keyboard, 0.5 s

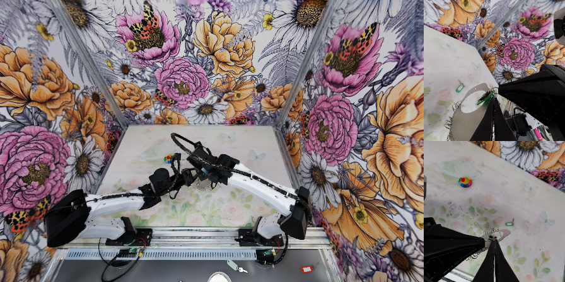R -29 636 390, -17 78 61, 90 -14 42, 2. L -57 656 382, 84 9 53, 40 -76 -52, 2. Camera 875, 0 76 65, 100 0 0

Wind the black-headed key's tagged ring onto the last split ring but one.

R> a2 w3 k6 l3 x2 L> w1 x2
